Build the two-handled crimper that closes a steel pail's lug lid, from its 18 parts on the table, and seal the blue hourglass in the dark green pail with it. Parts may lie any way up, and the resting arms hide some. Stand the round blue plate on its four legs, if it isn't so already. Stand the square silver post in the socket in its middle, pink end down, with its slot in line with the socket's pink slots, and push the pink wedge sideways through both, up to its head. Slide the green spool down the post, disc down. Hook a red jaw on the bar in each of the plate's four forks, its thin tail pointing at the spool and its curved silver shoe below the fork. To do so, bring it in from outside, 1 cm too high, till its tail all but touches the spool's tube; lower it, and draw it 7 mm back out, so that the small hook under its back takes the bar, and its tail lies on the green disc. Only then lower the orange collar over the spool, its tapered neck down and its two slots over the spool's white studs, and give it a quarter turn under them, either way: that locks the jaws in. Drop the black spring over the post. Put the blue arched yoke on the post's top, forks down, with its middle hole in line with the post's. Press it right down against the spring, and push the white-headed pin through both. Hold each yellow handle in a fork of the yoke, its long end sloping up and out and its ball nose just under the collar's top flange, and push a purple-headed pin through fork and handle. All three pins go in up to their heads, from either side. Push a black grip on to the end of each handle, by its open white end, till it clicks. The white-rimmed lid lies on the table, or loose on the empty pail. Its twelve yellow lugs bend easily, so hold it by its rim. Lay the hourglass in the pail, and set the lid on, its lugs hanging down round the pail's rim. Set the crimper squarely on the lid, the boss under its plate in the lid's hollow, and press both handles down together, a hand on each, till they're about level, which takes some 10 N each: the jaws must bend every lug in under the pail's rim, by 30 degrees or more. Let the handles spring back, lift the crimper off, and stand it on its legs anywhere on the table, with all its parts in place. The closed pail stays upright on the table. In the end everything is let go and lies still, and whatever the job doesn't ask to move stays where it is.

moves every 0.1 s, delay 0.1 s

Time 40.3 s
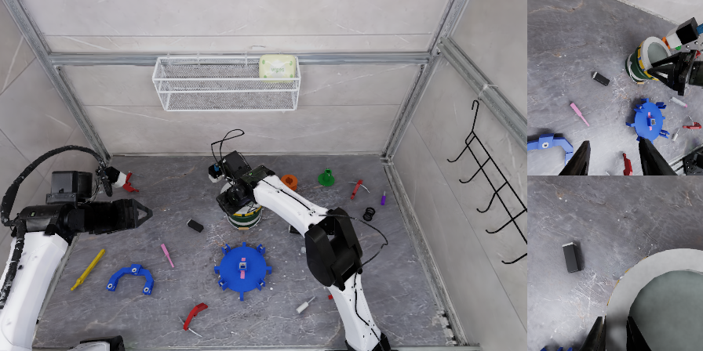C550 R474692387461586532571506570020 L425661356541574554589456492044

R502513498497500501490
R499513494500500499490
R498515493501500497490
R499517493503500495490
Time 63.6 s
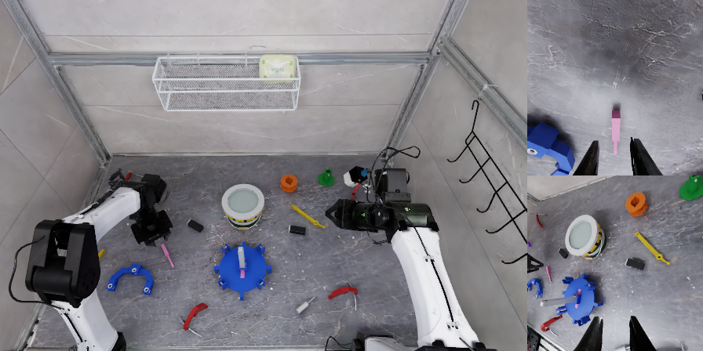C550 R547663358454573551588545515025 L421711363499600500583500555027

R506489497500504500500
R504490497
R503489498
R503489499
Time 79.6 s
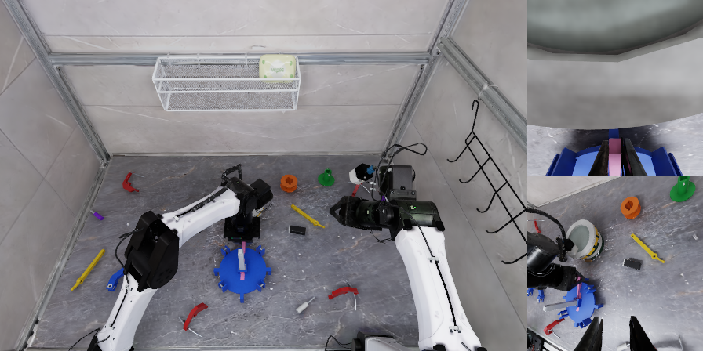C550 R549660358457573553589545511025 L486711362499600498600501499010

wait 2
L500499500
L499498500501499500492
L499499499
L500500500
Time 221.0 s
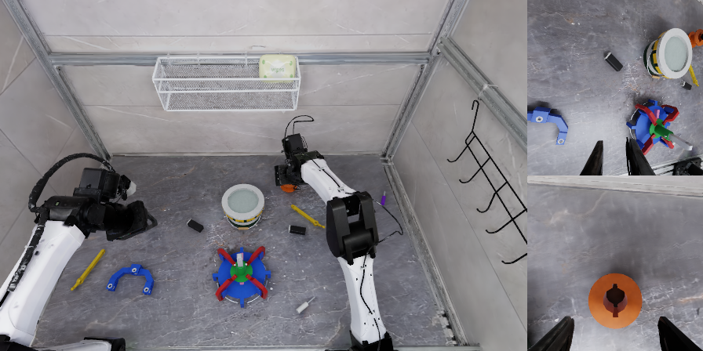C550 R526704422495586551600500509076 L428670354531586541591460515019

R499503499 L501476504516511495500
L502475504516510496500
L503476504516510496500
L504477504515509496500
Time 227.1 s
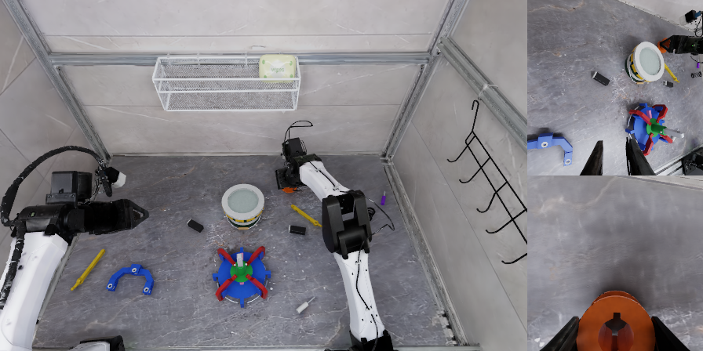C550 R526712426491587548598499519062 L424661355541574554589455493019

R485454465503483501490
R481447462505481502490
R477445464506479502490
R476449464506479502490
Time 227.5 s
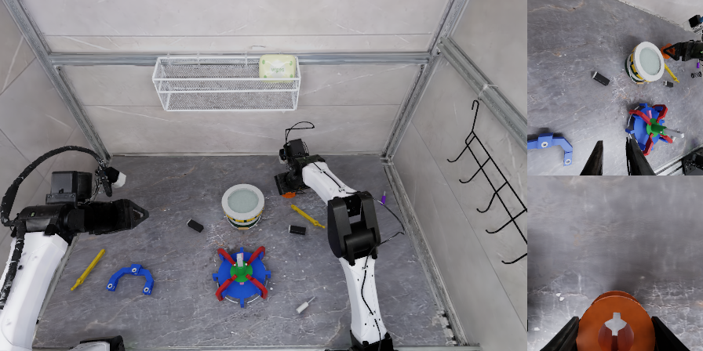C550 R524707416485589543595500532062 L424661355541574554589455493019

R477454463505479502490
R479458459504479502490
R481460459503480502490
R481459457503479502490
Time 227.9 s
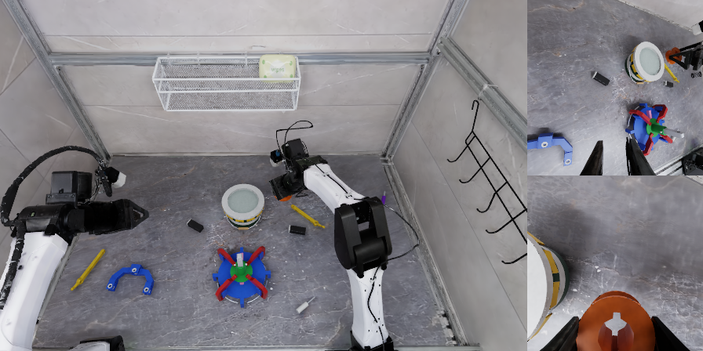C550 R518698406477588541586500550062 L424661355541574554589455493019

R480458456504479502490
R481460456503479502490
R480462454503479502490
R481463453502478502490
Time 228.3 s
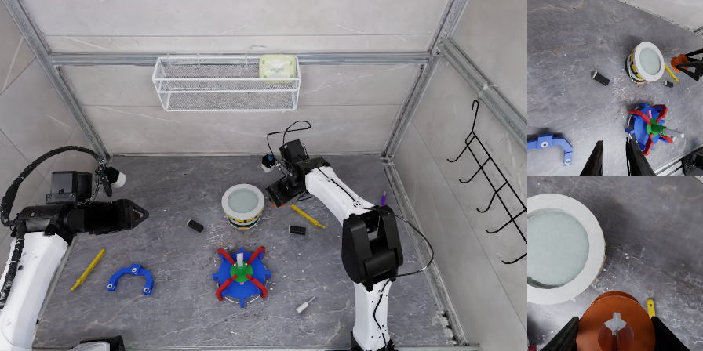C550 R513691395469588536575499566062 L424661355541574554589455493019

R483466453501479502490
R483465452501479502490
R483466450501479502490
R484467450501479502490
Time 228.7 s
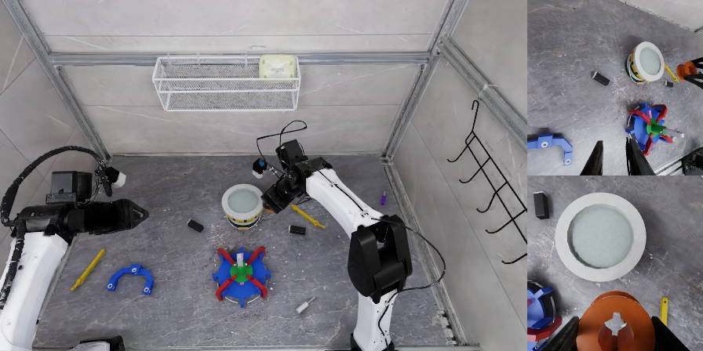C550 R508683384462588530561499579062 L424661355541574554589455493019

R484467448500478502490
R484468448500478502490
R485469449500479502490
R485466448500479503490
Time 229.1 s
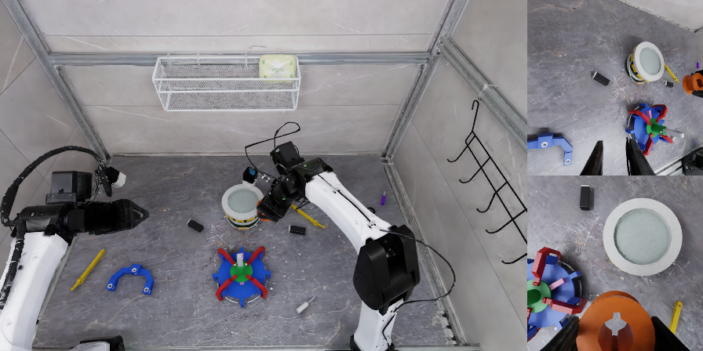C550 R503678373458588522544499590062 L424661355541574554589455493019

R485462448501479503490
R485461451501480504490
R485459450501479504490
R486460449501479504490
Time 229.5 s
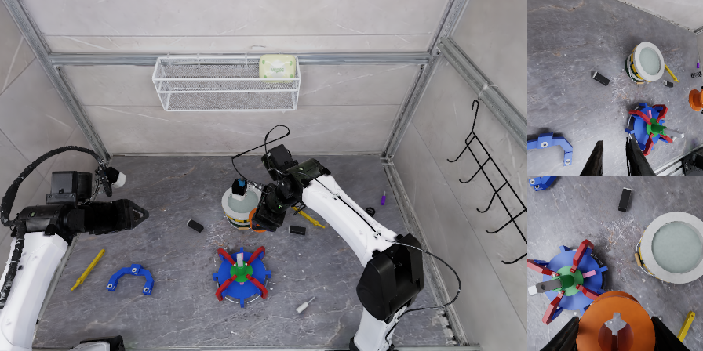C550 R498673362456589513528500596062 L424661355541574554589455493019

R488463449500480504490
R486469447500479504490
R484474447499480503490
R487478456499484503490
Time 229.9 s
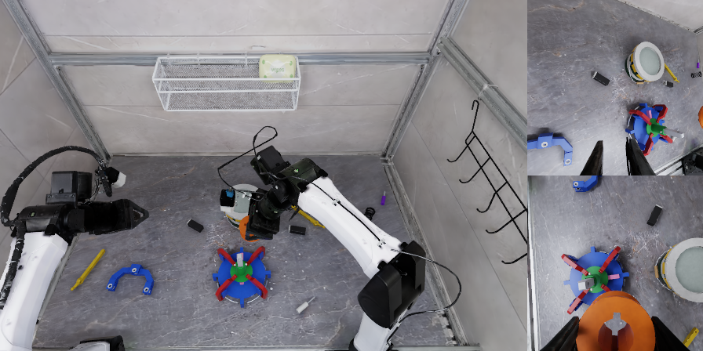C550 R492666349453588504507499600062 L424661355541574554589455493019

R489489468499489504490
R491499480500495504490
R492505486500497504490
R494502488500498504490
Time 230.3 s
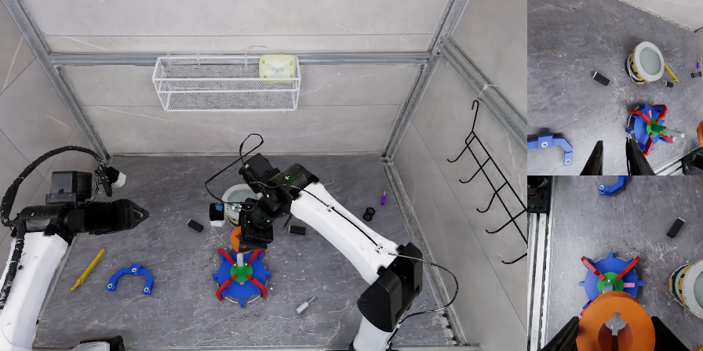C550 R488667342454589498496501600062 L424661355541574554589455493019

R494498490501499504490
R495497492501500505490
R497500491500500504490
R498500491500500504490
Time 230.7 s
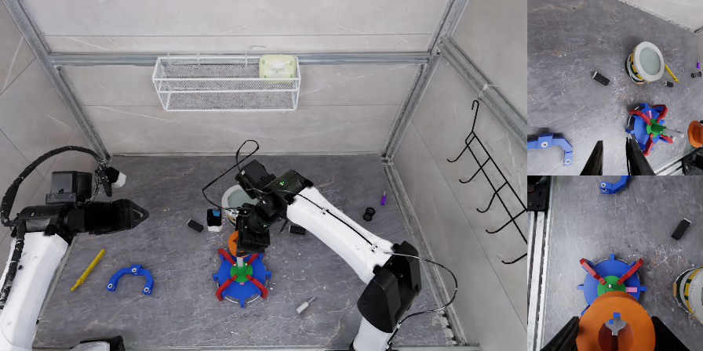C550 R486671342453588497495500600062 L424661355541574554589455493019

R497497491501500504490
R497496491501500504490
R497496490501500504490
R499494491501500504490
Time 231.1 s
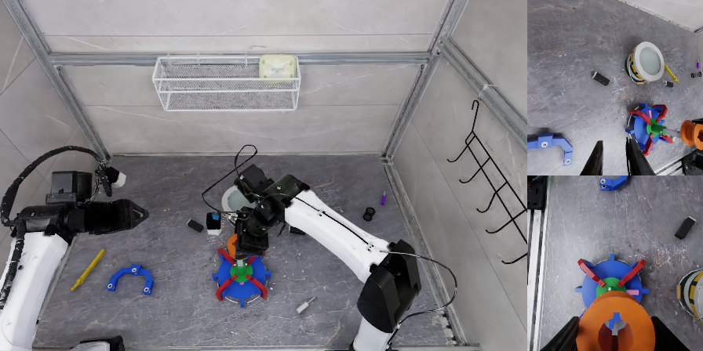C550 R485674342453588497495501600062 L424661355541574554589455493019

R500491491501500504490
R501490491500500503490
R501490491
R502490490
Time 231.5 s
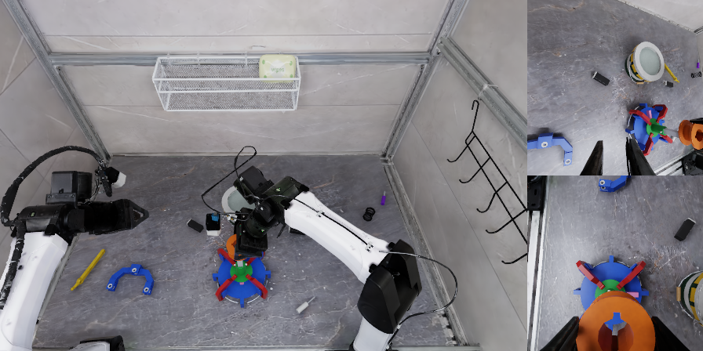C550 R484675342453588497495500600062 L424661355541574554589455493019

R502491491
R501492493
R499495496
R499500497
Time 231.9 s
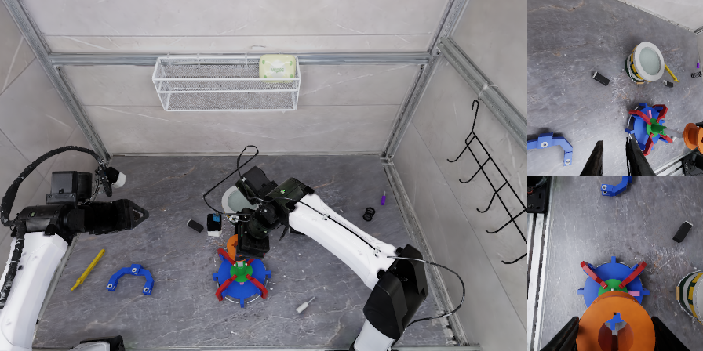C550 R485672340451587499495499600062 L424661355541574554589455493019

R499502498
R500502499
R500502499
R500502500
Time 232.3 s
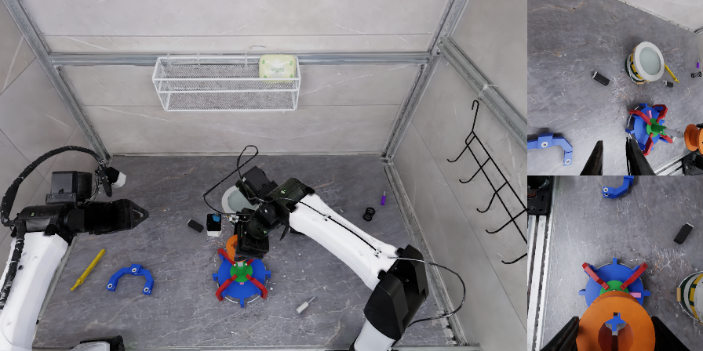C550 R485672340450587498495499600062 L424661355541574554589455493019

R501502500
R501502500
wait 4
R499507499501500500490
R498512498502500501490
R498518499
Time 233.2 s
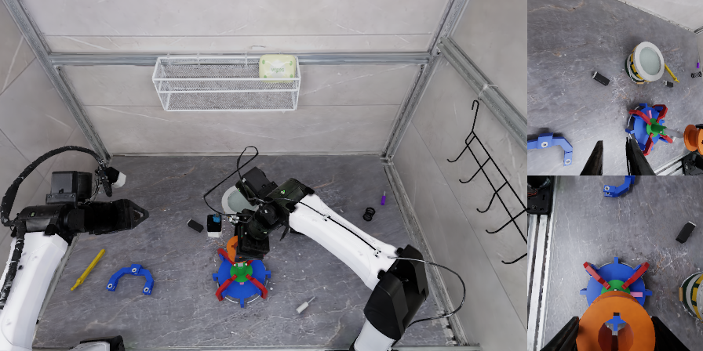C550 R485673339451587497494501600062 L424661355541574554589455493019

R497516501503500503490
R496504504505500504490
R496502505505500504490
R496501504505500504490
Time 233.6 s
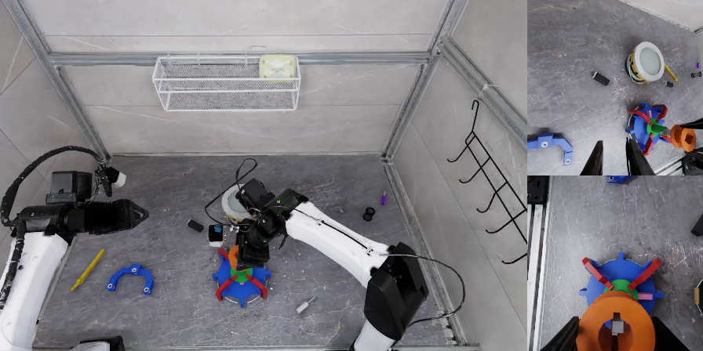C550 R485681338453588495494503600062 L424661355541574554589455493019

R497504504504500504490
R497501503504500503490
R497498504504500503490
R497498503504500503490
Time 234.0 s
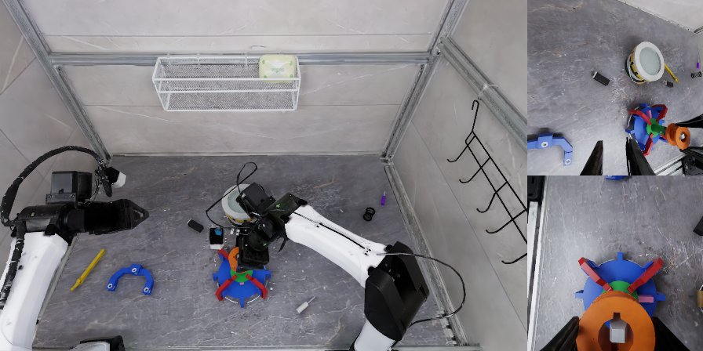C550 R485685338452588495494502600062 L424661355541574554589455493019

R498501503504500503490
R498502503503500503490
R497501503504500503490
R497498503504500503490
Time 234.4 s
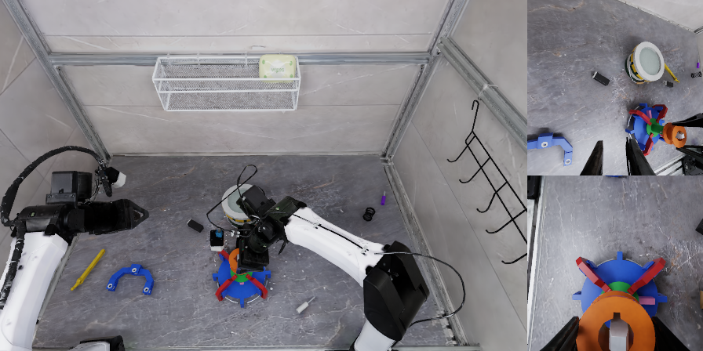C550 R485687338452587496494502600062 L424661355541574554589455493019

R498496503503500503490
R499495503503501502490
R499496502503501502490
R499495502503501502490
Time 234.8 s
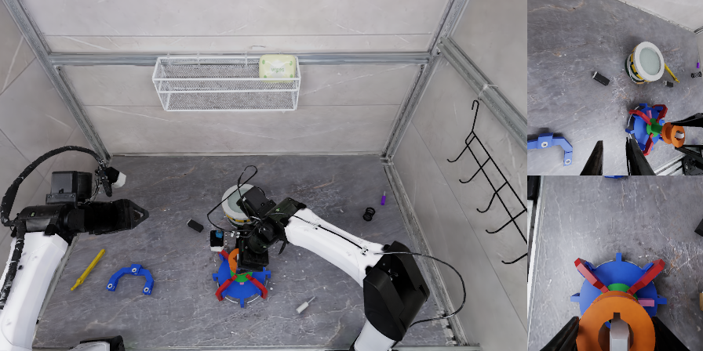C550 R485688338451587496494501600062 L424661355541574554589455493019

R499495502503501502490
R499495502
R499496502
R499496502
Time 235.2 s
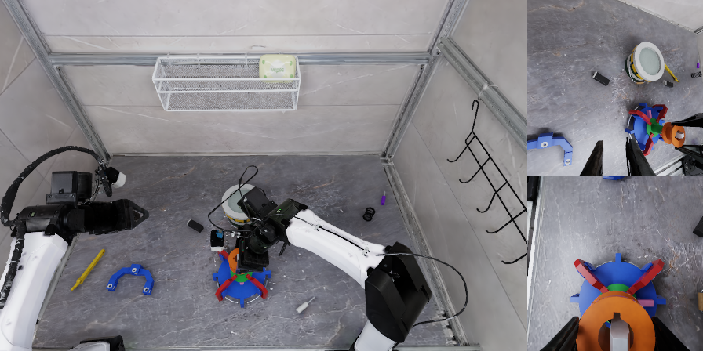C550 R485687338450586497494500600062 L424661355541574554589455493019

R499498502
hold
hold
hold
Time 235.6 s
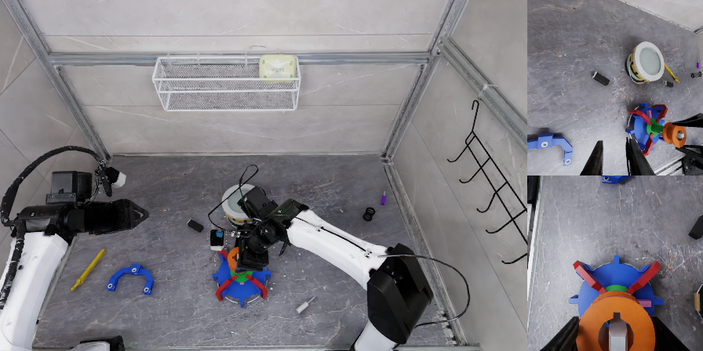C550 R484686339449586499495498600062 L424661355541574554589455493019

hold
hold
R500503500
R500505500
R500507500
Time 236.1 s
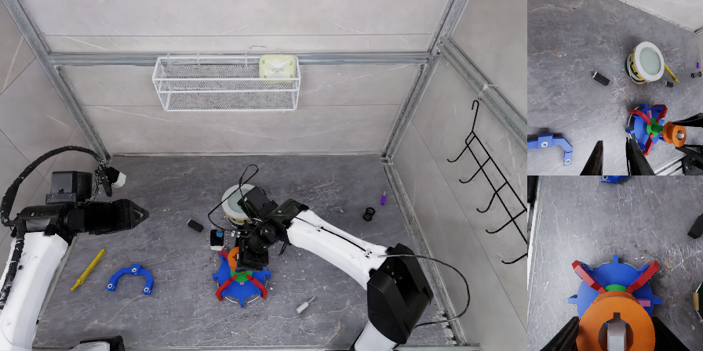C550 R485687339449586499495498600062 L424661355541574554589455493019

R500509500
R500509500
R500509500
R500507500
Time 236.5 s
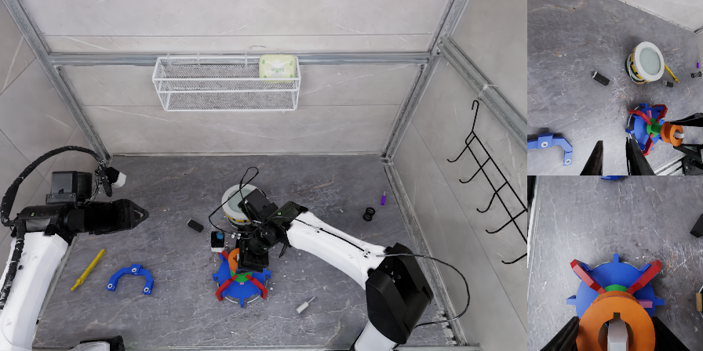C550 R485689339449586499495498600062 L424661355541574554589455493019

R500505500
R500503500
R500503500
R500503500
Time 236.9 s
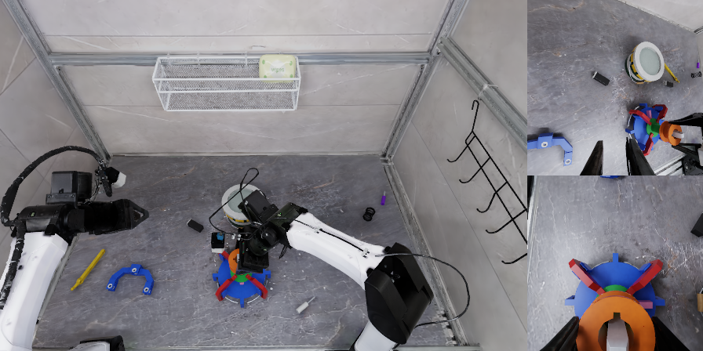C550 R485689339449586500495498600062 L424661355541574554589455493019

R500503500
R500502500
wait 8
R500509500
R500516500499500499490
R499517500
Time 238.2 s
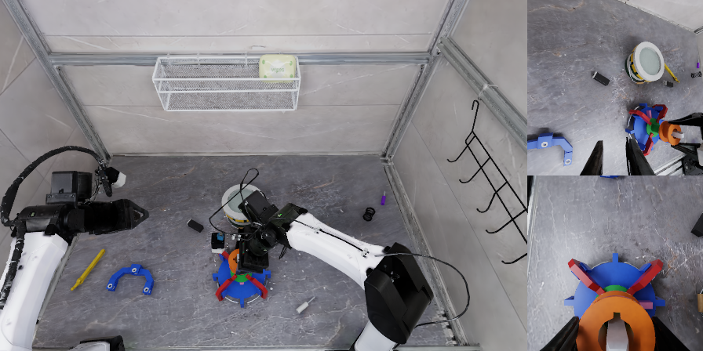C550 R485690339449586499495498600062 L424661355541574554589455493019

R499516500
R499513500
R500511500
R500511500
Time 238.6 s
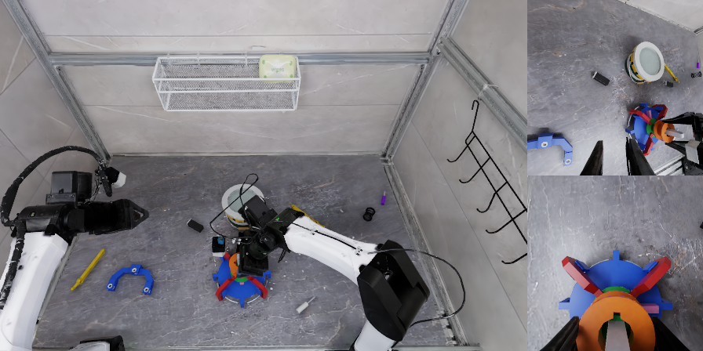C550 R485695339450586499495498600062 L424661355541574554589455493019

R500509500
R500509500
R500509500
R500510500
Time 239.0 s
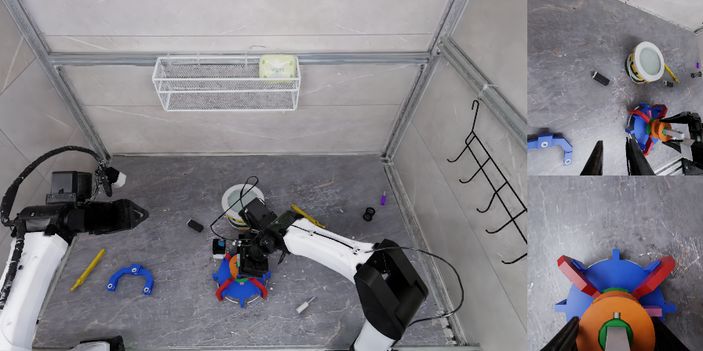C550 R485698339449586499495498600062 L424661355541574554589455493019

R500508500
R500505500
R500503500
R500503500
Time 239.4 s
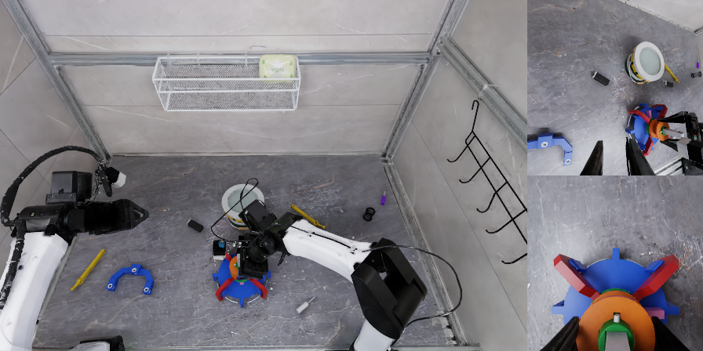C550 R485699339449586499495498600062 L424661355541574554589455493019

R500503500
R500503500
R500503500
R500503500
R500503500
R500502500
R500502500
R501502500
R501502500
R501502500500508499490
R501502500500516499490
R501502501500522499490
R503502500500525498490
R503502501499527498490
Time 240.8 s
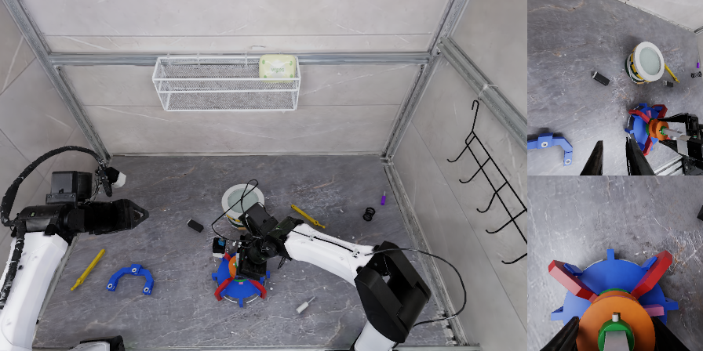C550 R484699339448585505508498600062 L424661355541574554589455493019

R504502501499528498490
R504502501499528498490
R505502500499529498490
R506502500499529499490
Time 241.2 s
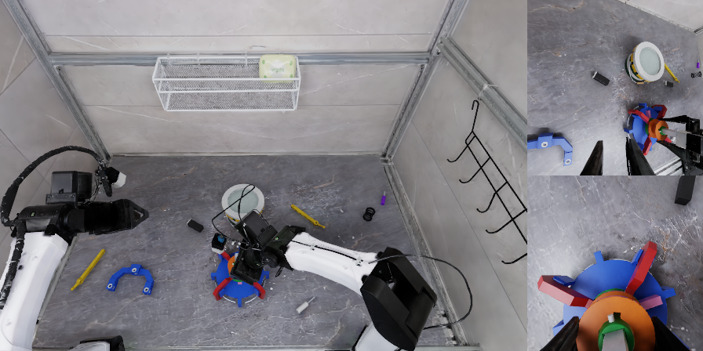C550 R484699340451585518531498595062 L424661355541574554589455493019

R507502500499530499490
R507502500499530499490
R507502500499530499490
R508502500499529499490
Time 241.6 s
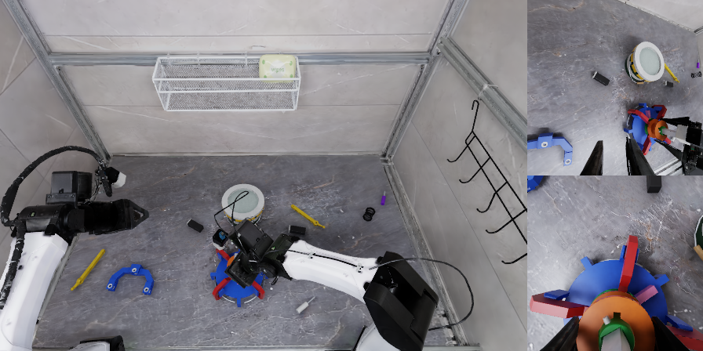C550 R484699340457585530555498584062 L424661355541574554589455493019

R508502500499529499490
R508502500498529499490
R508502500498530499490
R508502500498530498490
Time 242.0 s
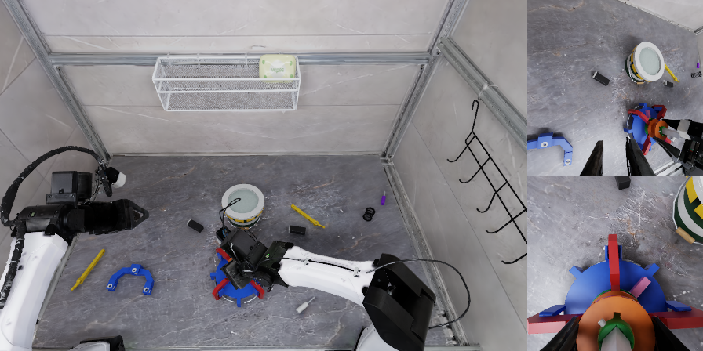C550 R484699340465585540574499567062 L424661355541574554589455493019

R508502499498530498490
R508502499498530498490
R508502499498530499490
R508502499498529499490
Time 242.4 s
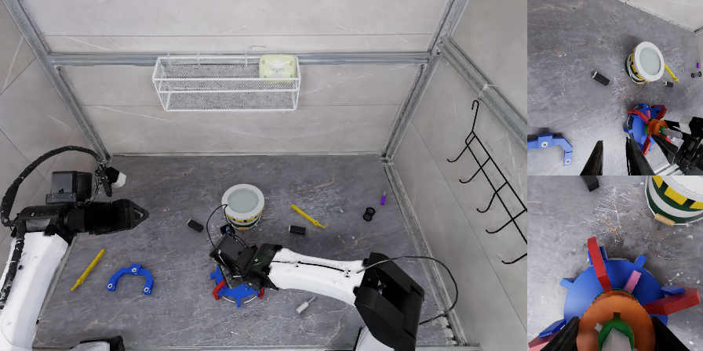C550 R484699340477585547589500545062 L424661355541574554589455493019

R508502499498529499490
R508502498499529499490
R508502498499529499490
R508502498499522499490
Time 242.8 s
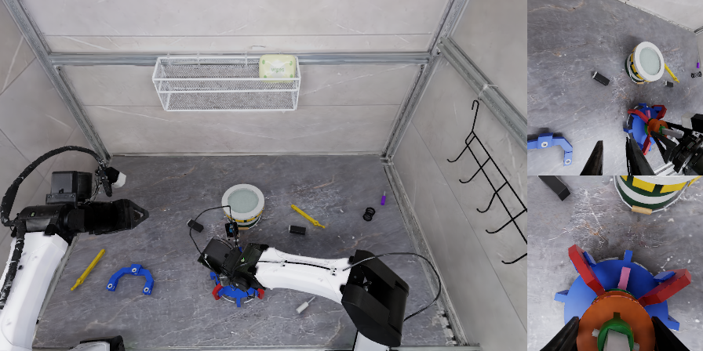C550 R485699340489585551598500521062 L424661355541574554589455493019

R508502498499514499490
R508502498499509499490
R507502497499505498490
R507502497499504497490
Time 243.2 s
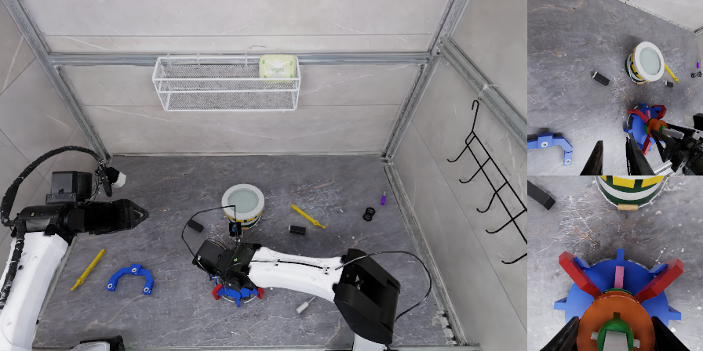C550 R485699340494585552600502508062 L424661355541574554589455493019

R506502497499503497490
R506502497499503497490
R506502497499502497490
R506502497499501497490
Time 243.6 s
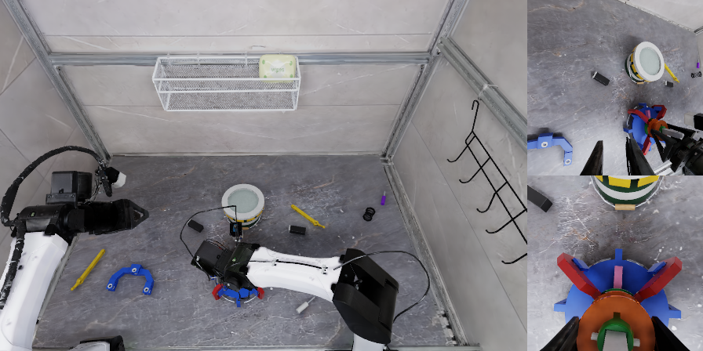C550 R485699340495585552600502505062 L424661355541574554589455493019

R505502498
R504502498
R504502498
R504502498
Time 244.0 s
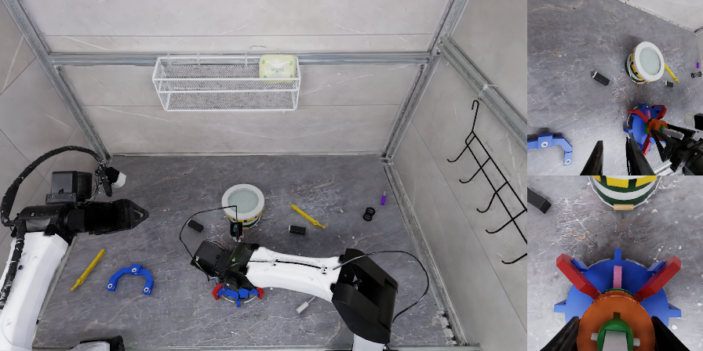C550 R485699340496585552600502504062 L424661355541574554589455493019

R504501498
R504502498
R504502498
R504501498
R504501498
R504502498
R504502499
R503501499
R503501499
R503501499
R503501499
R502501499
R502501499
R502501499
R502501499
R502501500
R502501499
R502501500
R502501499500499499514
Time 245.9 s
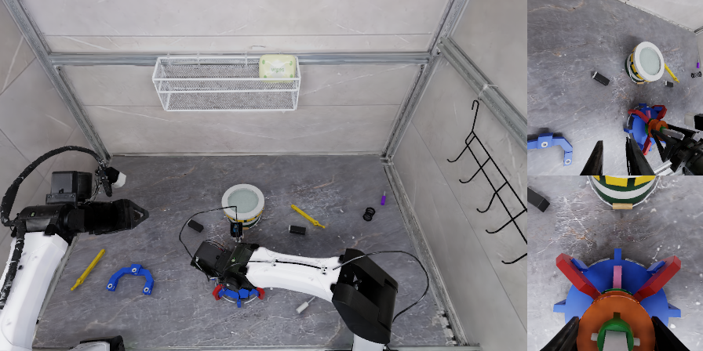C550 R485699339496585552600502504062 L424661355541574554589455493019

R502501499500499499512
R501501500500499499509
R494495506503500503500
R492493508504501504500
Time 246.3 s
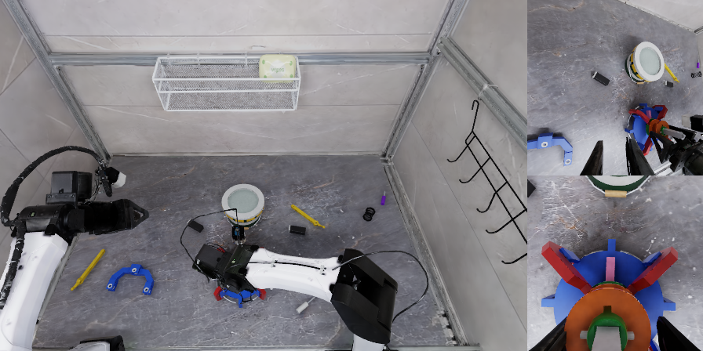C550 R488701337500587549600497505074 L424661355541574554589455493019

R492493507504501505500
R492481500504501505500
R492469492503501504500
R493456486503501504500
R492446483504501506500
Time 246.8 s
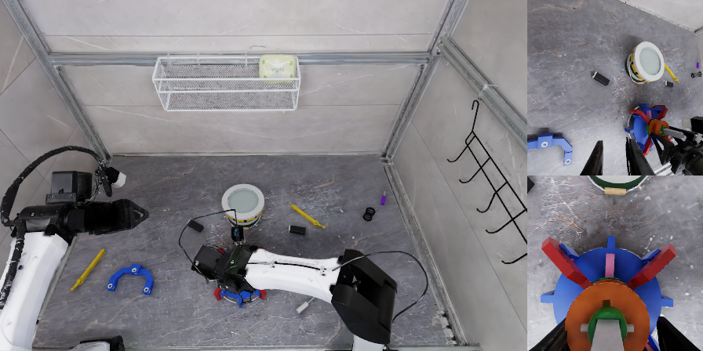C550 R488700335502588548600495506074 L424661355541574554589455493019

R495432489505502507500
R498421496505503508500
R501414503504504507500
R506414504504504506500
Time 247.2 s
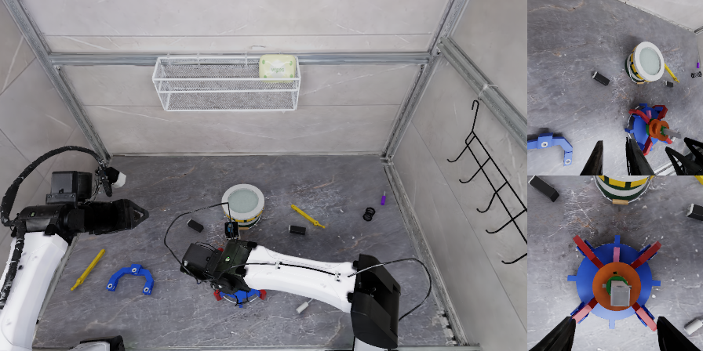C550 R486683331500588548600496508074 L424661355541574554589455493019

R522441510503507504500
R536471515502509501500
R545493520501511500500
R542498522502511503500
